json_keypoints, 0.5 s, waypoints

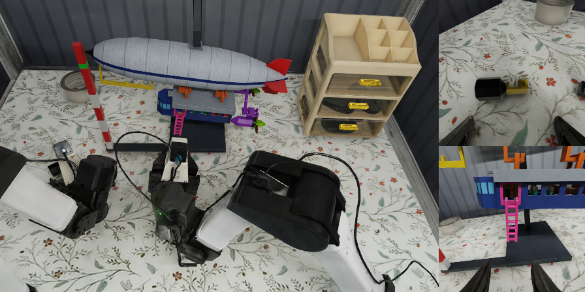R 330 53 109, 100 -1 -2, -1 -99 -15, 41. L 330 293 22, 75 47 -47, 53 -85 -1, 87. Camera -122 2 696, 63 -6 -78, -4 -100 5
{"right": {"points": [210.3, 53.4, 111.3, 330.5, 82.7, 113.7, 330.0, 22.5, 104.8]}, "left": {"points": [240.2, 236.5, 78.7, 358.0, 248.3, 22.0, 301.2, 338.5, 22.9]}}

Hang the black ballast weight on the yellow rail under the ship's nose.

{"right": {"points": [210.4, 53.5, 111.4, 330.6, 82.7, 113.8, 330.1, 22.8, 105.0]}, "left": {"points": [244.8, 236.7, 77.8, 366.1, 258.5, 32.4, 303.5, 345.1, 32.5]}}
